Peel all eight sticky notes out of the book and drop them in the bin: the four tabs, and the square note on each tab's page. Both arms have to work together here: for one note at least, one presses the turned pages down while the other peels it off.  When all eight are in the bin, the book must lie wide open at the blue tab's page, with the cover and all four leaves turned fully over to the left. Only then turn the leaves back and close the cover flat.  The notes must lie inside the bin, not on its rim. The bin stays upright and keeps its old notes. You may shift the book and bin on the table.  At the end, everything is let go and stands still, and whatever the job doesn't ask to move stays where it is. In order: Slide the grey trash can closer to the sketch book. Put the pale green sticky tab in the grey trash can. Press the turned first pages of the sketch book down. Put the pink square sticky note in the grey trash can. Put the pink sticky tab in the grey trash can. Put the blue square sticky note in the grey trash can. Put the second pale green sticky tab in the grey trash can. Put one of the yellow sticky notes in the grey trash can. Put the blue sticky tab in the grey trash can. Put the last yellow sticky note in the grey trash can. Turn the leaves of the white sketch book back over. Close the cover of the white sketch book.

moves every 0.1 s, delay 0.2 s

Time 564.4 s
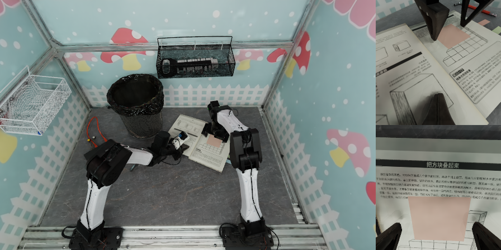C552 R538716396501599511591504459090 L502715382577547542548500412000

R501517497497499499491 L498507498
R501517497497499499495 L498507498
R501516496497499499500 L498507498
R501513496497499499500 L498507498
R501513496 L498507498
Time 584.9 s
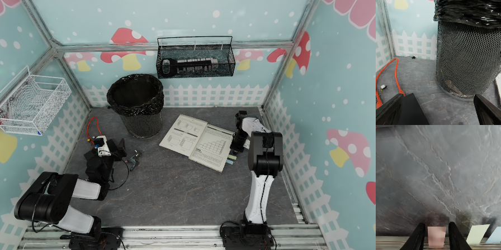C552 R563720379499600501459501409029 L412686376498506600599489502093

hold
hold
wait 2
R500499500500500500492
R500499500500500500492
R500499500500500500495
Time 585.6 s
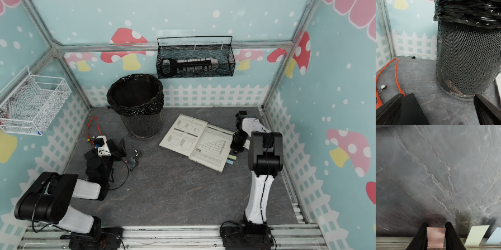C552 R563720379499600501459501409019 L412686376498506600599489502093

hold
hold
R500499499499500500506
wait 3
R499495499
R499490499
R499486500
R499483501
R498480504
R498477506503500499500
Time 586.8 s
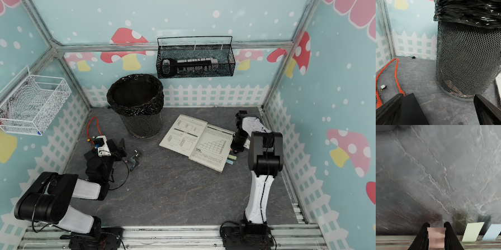C552 R563719378499600499458498409018 L412686376498506600599489502093

R495468508506500498500
R492459510510500497500
R485449516516498494500
R479442521522495492500
R476445527526491491500
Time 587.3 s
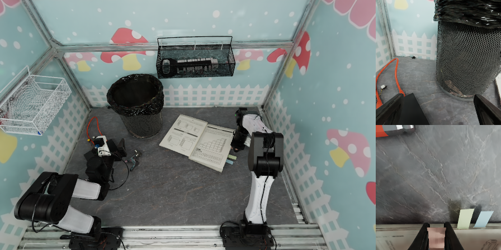C552 R563713378500600499458499409018 L412686376498506600599489502093

R476452530527488492500
R478461532527486492500
R478467532526485493500
R474468535526483494500
R471465539527482495500
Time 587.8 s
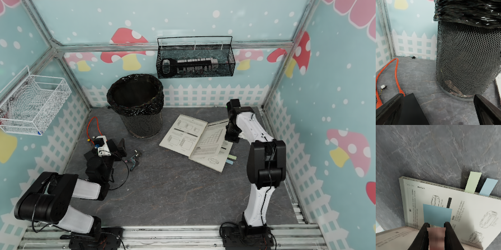C552 R553697384508597523472525407018 L412686376498506600599489502093

R465466542528480496500
R463467542529479497500
R461469542529479499500
R460469543530480500500
R469470536525485501500
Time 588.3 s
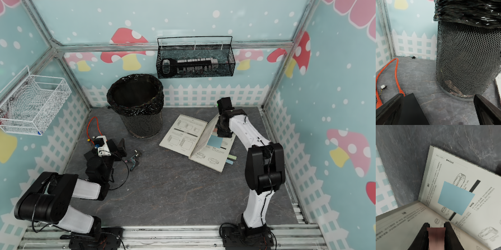C552 R543692394505589546494546411018 L412686376498506600599489502093

R465470536525484503500
R461470537526483504500
R466474531523485504500
R464472529524485502500
R463469528526485500500
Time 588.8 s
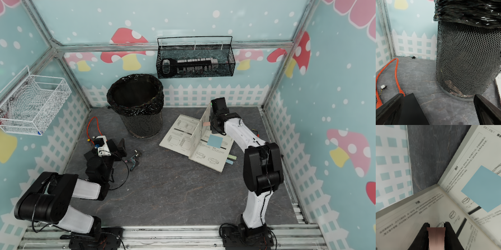C552 R533688403495577563509563423018 L412686376498506600599489502093

R462462524528485496500
R462455520530486492500
R465448517532488489500
R470442515533490488500
R473435514535491488500
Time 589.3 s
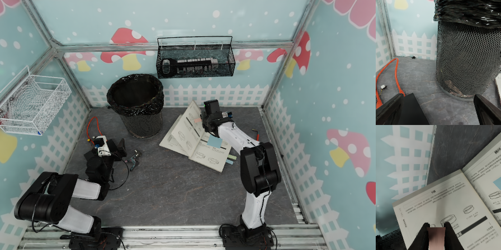C552 R520684409486564575524576440018 L412686376498506600599489502093

R475430513536491488500
R475428512536491488500
R474428510536491488500
R474428508536491488500
R474429506535491488500
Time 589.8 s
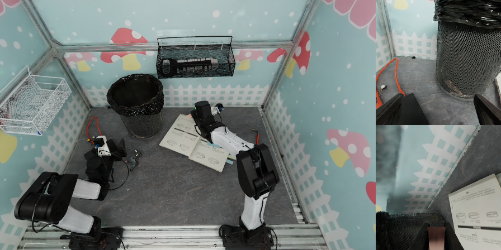C552 R511675411485547587544582463018 L412686376498506600599489502093

R474429505535491489500
R473430504535491489500
R472432503535491489500
R471434503534491489500
R470437503534491488500
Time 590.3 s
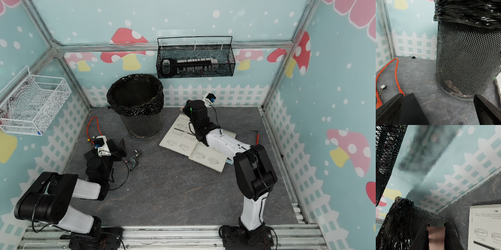C552 R501659414478520595562578498018 L412686376498506600599489502093

R468437503534490488500
R467435501534489489500
R466433498535488489500
R465435496535488489500
R463440495534488489500
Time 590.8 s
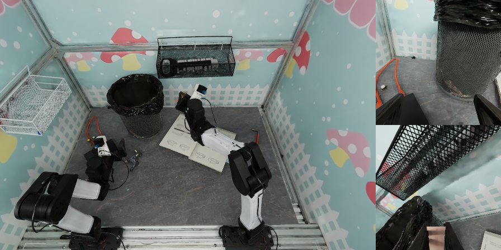C552 R494648417471501596574564521018 L412686376498506600599489502093

R461446494534487488500
R460450493533487488500
R455455493529489489500
R451459492525491491500
R447462491521493492500
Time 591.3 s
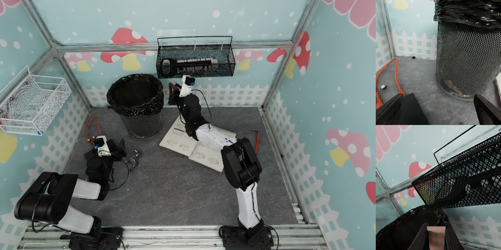C552 R481635420456480587579538549018 L412686376498506600599489502093

R460470490516495494500
R462480494514496494500
R462488498512497493500
R457491500512497493500
R462494497510496494500
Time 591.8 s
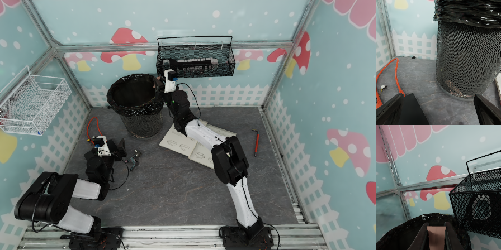C552 R466628420448472580578522558018 L412686376498506600599489502093

R465494495509496494500
R471491495510497496500
R475488496510497497500
R477489494509497498500
R479491494508497498500
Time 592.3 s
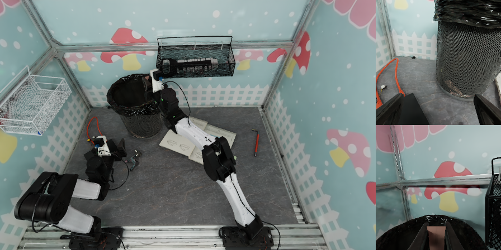C552 R452629423443472577578509561018 L412686376498506600599489502093

R481490493507497499500
R483490493507497500500
R484490493507497500500
R485490493507497500500
R485491493507497500500
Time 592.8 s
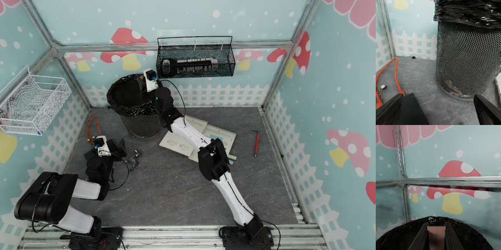C552 R446629424441473576578504562018 L412686376498506600599489502093

R487491492507497501500
R490491492506497501500
R492490491506497502500
R493488491506497503500
R494486491507497503500
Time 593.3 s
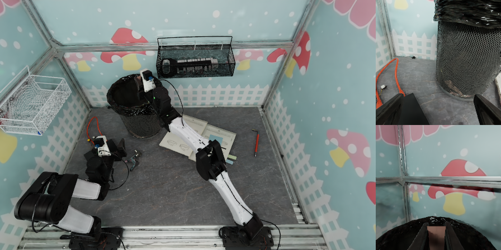C552 R444630424440474576578502562018 L412686376498506600599489502093

R494486491507497504500
R495487491506498503500
R497489493505498503500
R499491496504499503500
R501494499503500502500
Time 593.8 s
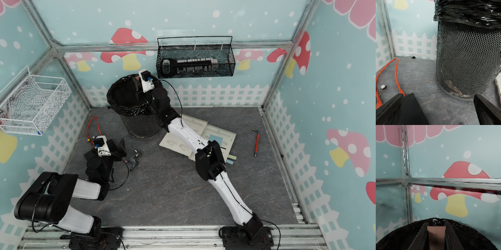C552 R442629423439472574577500564018 L412686376498506600599489502093

R502497501
R502500501
R501501501
R501502501
R501502502
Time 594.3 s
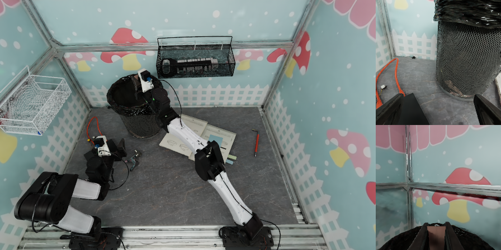C552 R442626422439467572576500565018 L412686376498506600599489502093

R501502501
R501502501
R501502501
R501502501
R501502501
R500502501
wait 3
R501500500499500500517
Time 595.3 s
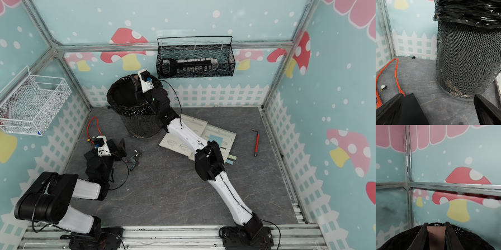C552 R441627422439468572576500565018 L412686376498506600599489502093

R501500500499500500517
R501500500499500500511
R501497500
R501496499
R501495499
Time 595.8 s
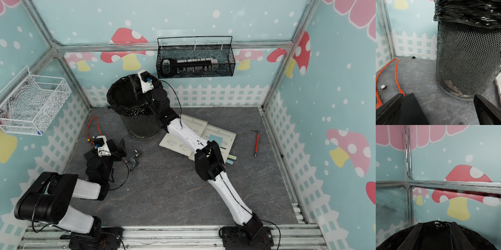C552 R441628422438469572576500565034 L412686376498506600599489502093

R516493497496502500500
R531493495492504499500
R544487492489505500500
R542469492494505504500
R545463493495506505500
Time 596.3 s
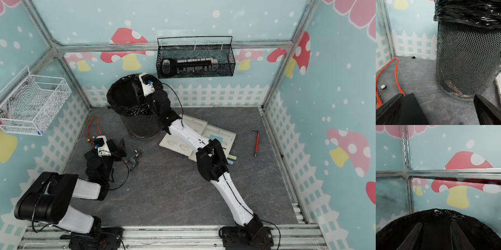C552 R444635421437480575577501564034 L412686376498506600599489502093

R544474492492507503500
R546492493487507500500
R534496495489505500500
R534500494488506500500
R538506494486507500500
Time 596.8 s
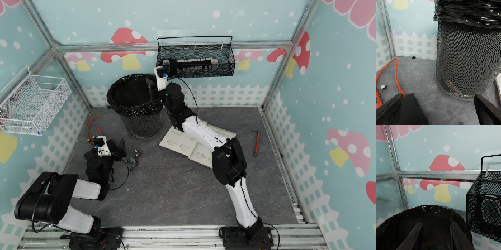C552 R461627419443488581581508558034 L412686376498506600599489502093

R543511492483507499500
R545512492482509499507
R545512491480510499507
R533511492484508499500
R530520492482508498507
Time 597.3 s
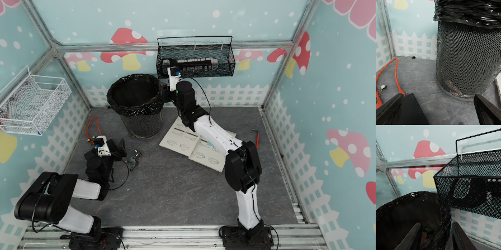C552 R476632416450506586586517549039 L412686376498506600599489502093

R530529491480508497507
R526528492483507497500
R528530491483508498508
R529530490482509498508
R525525491484508498500
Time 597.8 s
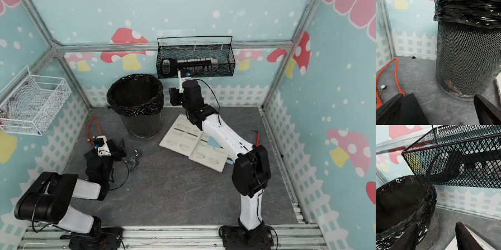C552 R487640413458527587590523537049 L412686376498506600599489502093

R527526490484509498507
R528528489483509498507
R526524490485509498500
R527527489484509498507
R528530488483509498507
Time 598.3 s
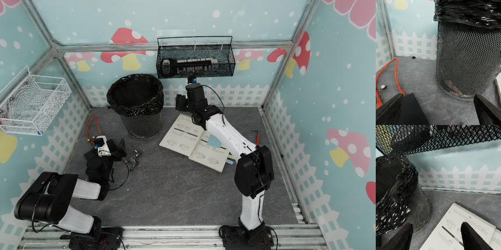C552 R496653410467547582594526523061 L412686376498506600599489502093

R525526489485508498500
R526530489483509497508
R526534489482509497508
R523531490483508497500
R524535492482508497507
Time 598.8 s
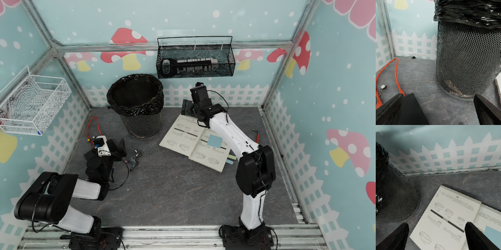C552 R505664406476564573596527508073 L412686376498506600599489502093

R524539493481508497507
R520536494483507497500
R521538493482507497507
R521538492481508497507
R518532493483507498500
